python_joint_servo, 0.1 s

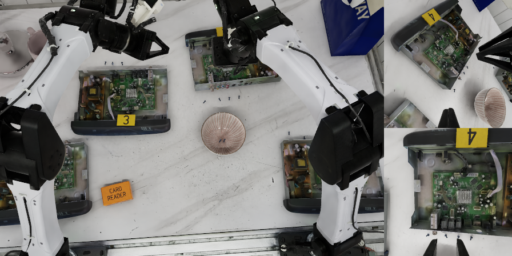R joints 23 121 107 -56 0 20, 453 -112 123, 31 13 -94, 7 -99 -11, 19. L joints -17 129 115 -50 43 9, 470 40 156, 10 -76 -65, -62 -55 55, 0. Camera 39 -1 833, 32 -2 -95, -7 -100 0
right.servo_j([0.406, 2.110, 1.862, -0.971, 0.003, 0.352])
right.gripper.move(0.019)
left.servo_j([-0.302, 2.254, 2.013, -0.870, 0.758, 0.152])
left.gripper.move(0.000)

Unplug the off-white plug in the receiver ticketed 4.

right.servo_j([0.405, 2.113, 1.858, -0.969, 0.000, 0.342])
right.gripper.move(0.020)
